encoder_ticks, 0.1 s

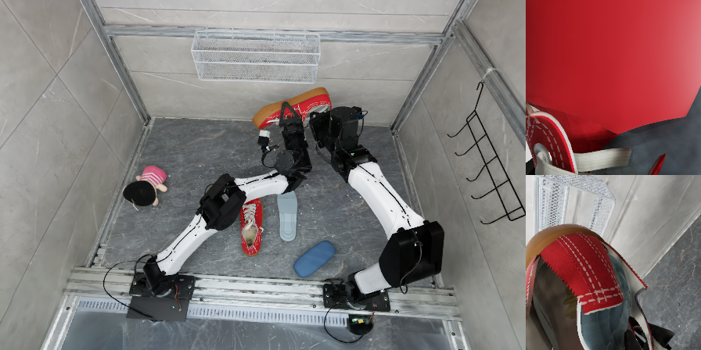R joints 19 85 74 -6 1 73, 453 -148 333, 91 30 -29, -17 -37 -92, 15. L joints -51 147 118 77 -60 -63, 485 -65 323, 88 28 37, -43 17 89, 86. Camera -174 -27 938, 56 3 -83, 6 -100 0
2269,3013,2888,1981,2060,2879,15,1465,3723,3396,2924,1366,1334,86

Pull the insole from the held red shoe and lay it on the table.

2270,3019,2888,2002,2060,2883,16,1467,3714,3383,2920,1369,1332,45
